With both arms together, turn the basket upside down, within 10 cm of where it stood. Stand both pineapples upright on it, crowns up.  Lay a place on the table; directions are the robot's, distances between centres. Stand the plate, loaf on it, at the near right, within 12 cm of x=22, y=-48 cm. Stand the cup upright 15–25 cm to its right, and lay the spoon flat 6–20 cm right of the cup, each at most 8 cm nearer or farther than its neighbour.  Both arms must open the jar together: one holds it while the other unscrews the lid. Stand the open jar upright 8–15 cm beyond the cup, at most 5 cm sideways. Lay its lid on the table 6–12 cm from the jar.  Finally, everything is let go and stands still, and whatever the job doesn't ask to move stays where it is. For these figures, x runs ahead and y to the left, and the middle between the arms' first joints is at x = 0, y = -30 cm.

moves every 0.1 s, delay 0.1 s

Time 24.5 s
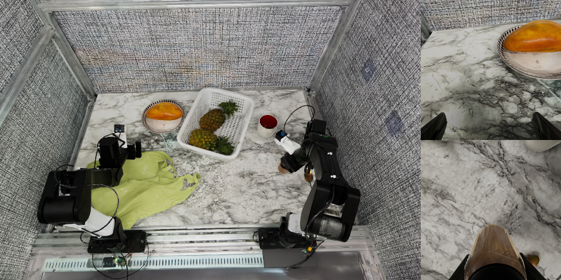C558 R569715360482594528580498560050 L406717391498547588600506498094

R501525499500492502490
R497524501500494502490
R497517501501496503490
R497513500500497503490
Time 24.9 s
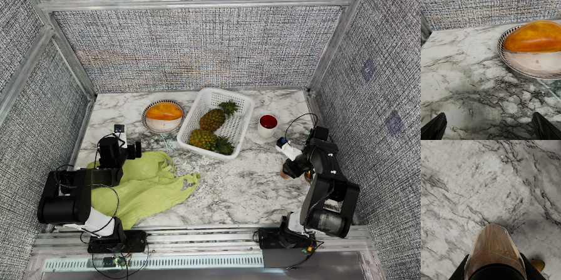C558 R571723358481595526577498564050 L406717391498547588600506498094

R497507501500498503490
R497504500500498503490
R496502500500498503490
R496502499499498503490
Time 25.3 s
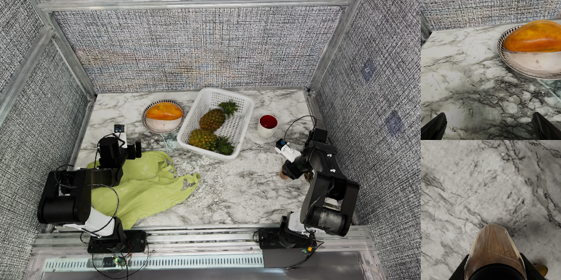C558 R571725359481594527577497564050 L406717391498547588600506498094

R496502499499498503490
R496501498499498503490
R496501498499499503490
R497501498
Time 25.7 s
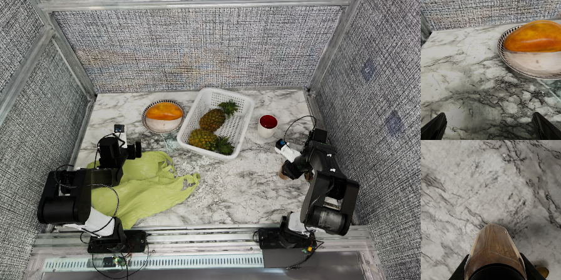C558 R570725359480594527576498565050 L406717391498547588600506498094

R498501498
R499501498
hold
hold
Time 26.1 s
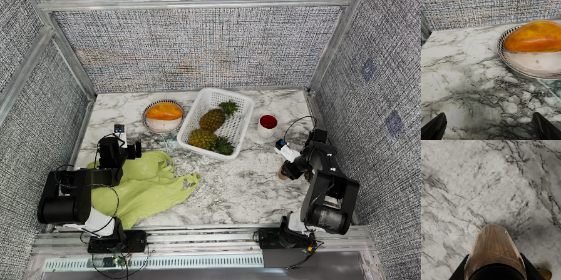C558 R570725359478594526576500565050 L406717391498547588600506498094

hold
hold
R501499501500500500531
R501499501500500500531
R501499501500500500522
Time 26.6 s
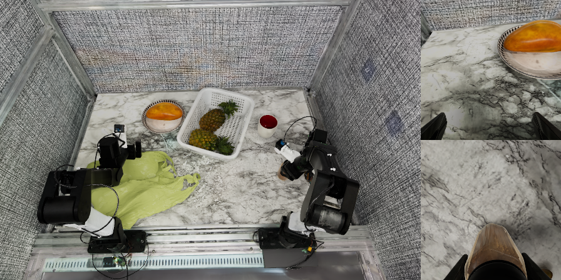C558 R570725358478594526576500565068 L406717391498547588600506498094

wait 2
R500499501
R501499502
R501499502
R501498502
R500499501
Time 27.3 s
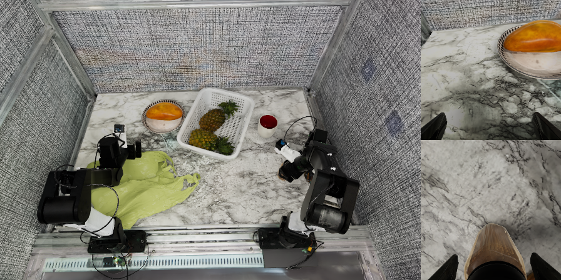C558 R570725359478594526576500565079 L406717391498547588600506498094

hold
hold
hold
R501488491498500501500 L513499495502501500478
R501476482495500502500 L525498490504502499478
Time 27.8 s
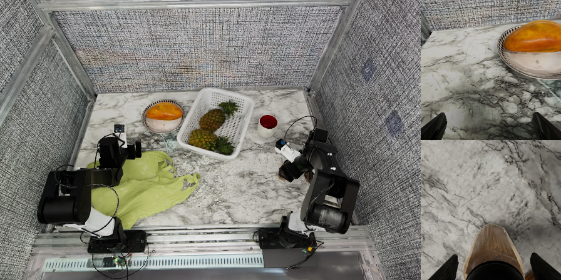C558 R570725359478594526576500565079 L406717391499547588600506498089

R506459480496502501500 L543499483505505498488
R509448481498504500500 L550497479507505497500
R507457486497514499500 L557494477509505496500
R504471490494524500500 L561493476509505494500
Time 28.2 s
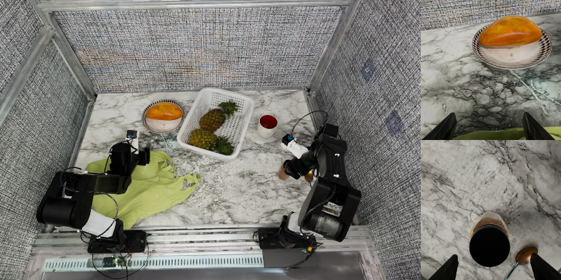C558 R574713357479594527578500562079 L422720385508546589599506488072

R500488491491533501500 L563493474509505493500
R501495494489539501500 L563493474509504492500
R501497497490542501500 L563498473508504492500
R503496499491545500500 L562502473507504493500
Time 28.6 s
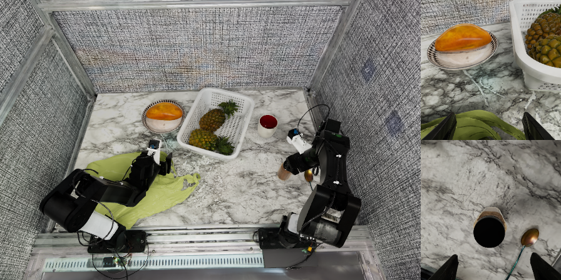C558 R573708355484596524592506538079 L447719375523539589597503474072

R503497501491546500500 L562501473506504492500
R503497501491547500500 L565497476507505491500
R503499501490547500500 L570491479508506489500
R503501501490547500500 L571491480508508489500
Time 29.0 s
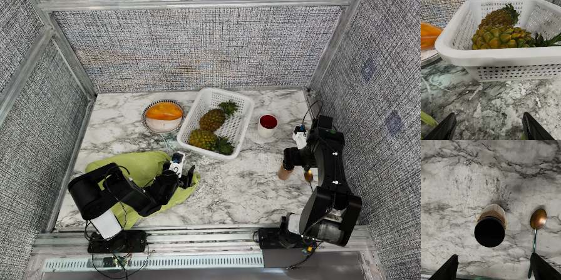C558 R572707355491597520599510498079 L471723364536535586592501461072

R503502500489546500500 L572493479508510489500
R503501500490546500500 L573494480508512489500
R503500500490546499500 L575495480508514490500
R502500500490546499500 L577494480508517490500
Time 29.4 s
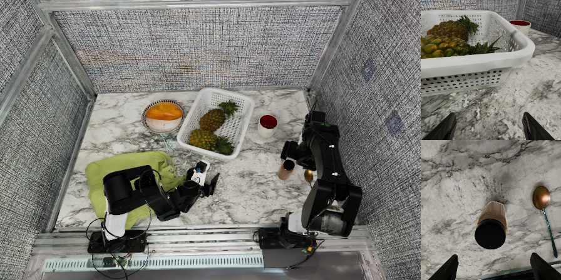C558 R571707356494599513590511457079 L496723357552525582585496448072

R502500500491543499500 L579493481509521490500
R502501500491540498500 L581494481510524491500
R502501499492535498500 L580496484512528491500
R502501500493531497500 L580496486513531491500
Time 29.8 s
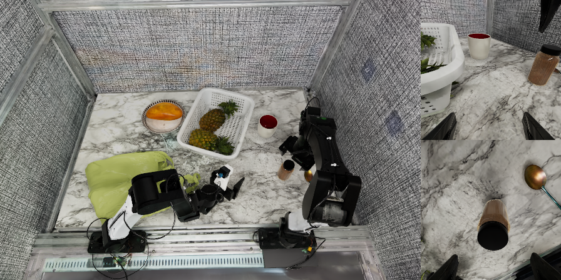C558 R570707358495600506567508426079 L522722353568512572573492432072

R503500499494525497500 L572497489513530492500
R504500499495520496500 L566498491513529493500
R504500498497513496500 L553498496511524494500
R505501498497508496500 L544501499510520495500
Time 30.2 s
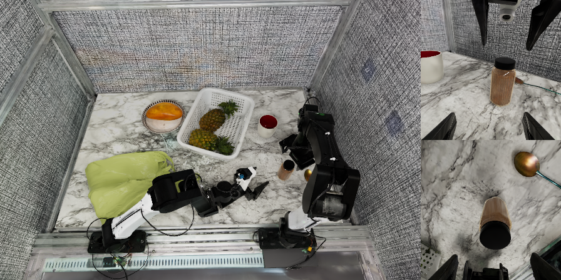C558 R570707359495600502548505412079 L546721351586497550550494414072

R505501498498505495500 L533503499508515497500
R505500498498503495500 L526506499506511498500
R505500498498502495500 L515509499504507501500
R505500498498501495500 L507512500502504503500
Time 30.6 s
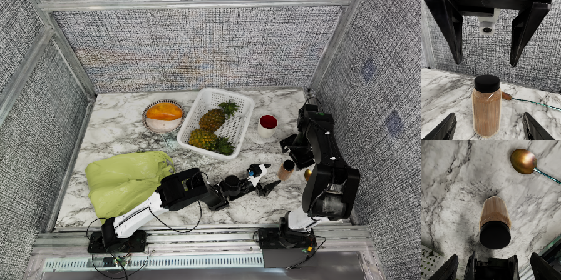C558 R570707359495600502544504410079 L557718352592486537537498407072

R504500498499501496500 L501514501501502504500
R503501499 L500513502500501503500
R502501499 L500513503500500503500
L499513504500500503500
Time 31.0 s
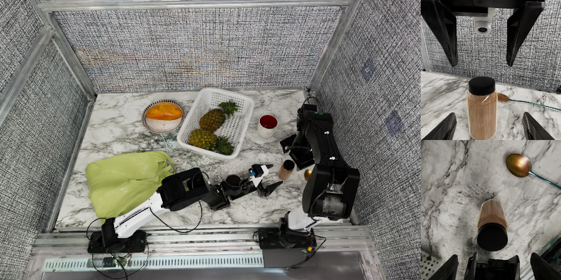C558 R571707358499600501543501410079 L558718351593486535535499406072

L499512503
L500508502
L500503500
L501499499
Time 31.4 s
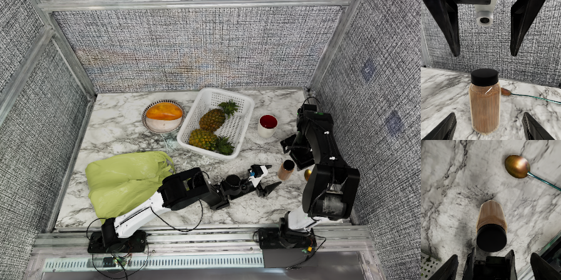C558 R571707358499600501543501410079 L558722352593489535535499406072

L501498499
L501498499
hold
hold
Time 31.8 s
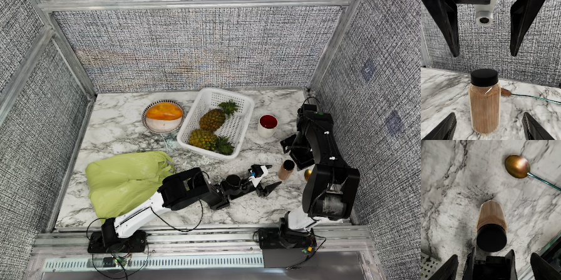C558 R571707358499600501543501410079 L558722352593489535535500406072

hold
R498509503500499500485 L508502506500500501500
R497517506501499500485 L515504513500500502500
R497521505501500500492 L522505516
R499522504 L522508516499499503500
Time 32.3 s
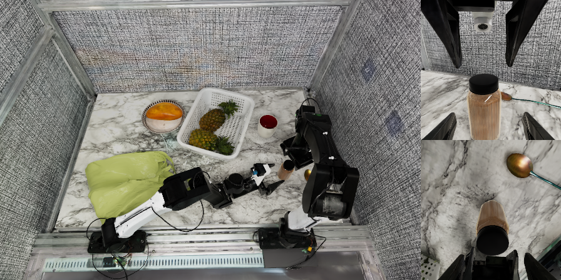C558 R570710358499600501544501410065 L561720354593487534535500406072

R500518504500501500500 L520510513499499503500
R500515503 L518510510499499503500
R500509503 L514508508
R500506501 L511505506499499502500
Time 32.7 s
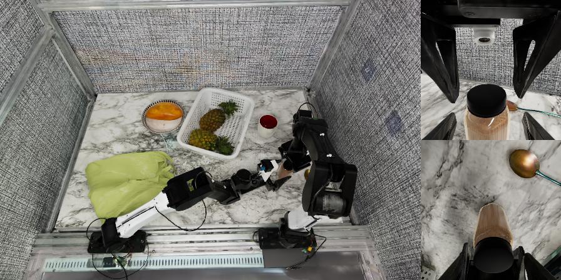C558 R570715358499600500544500410065 L568720357593487535535500406072

R500503502 L506504504
R500502501 L503505503
R500502501 L500506502
L500506501
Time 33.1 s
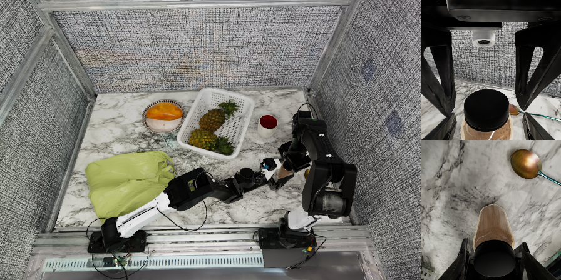C558 R570716358500600501544501410065 L570720358593487535535500406072

L500505501
L499504501
L500504501
L500502501
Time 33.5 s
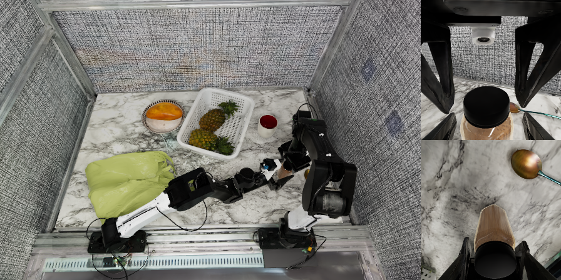C558 R570716359500600501543501410065 L571721358593488535535500406072

hold
hold
hold
hold
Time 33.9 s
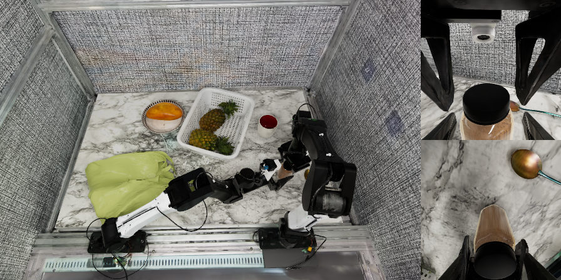C558 R570716359499600500543501410065 L571722358593489535535500406072

R500500499499500500463 L500499500500500499460
R500500499499500500463 L500499500500500499460
R500500500499500500479 L500499500500500499477
R499500500500500500486 L500499500500501499481
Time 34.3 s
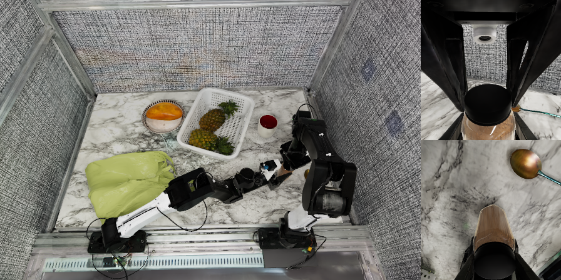C558 R570716358500600500543500410042 L570722359593489535536500407049

R499500500500500500486 L500499500500501500481
R499500500500500500486 L500499500500501500481
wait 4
R499500500500487501490
R500500500499475500490
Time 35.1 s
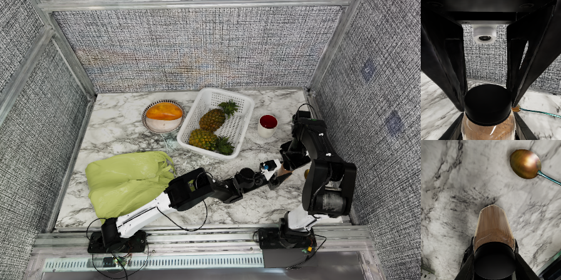C558 R570716359500600500543500410042 L571722359593489535535500406050

R499500500499453500490
R499500500499436500490
R500500499499424500490
R500500499499418500490
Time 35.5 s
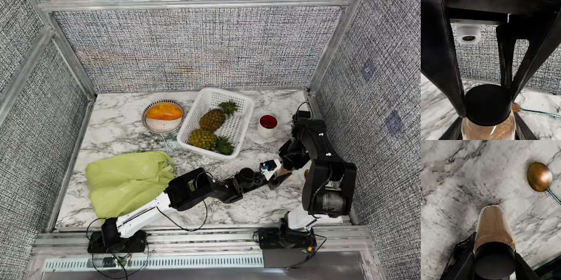C558 R570716359500600500574500433042 L570722359593489535535500406050

R499499499499416500490
R499499499499415499490
R500498499499414499490
R500498499499414499490
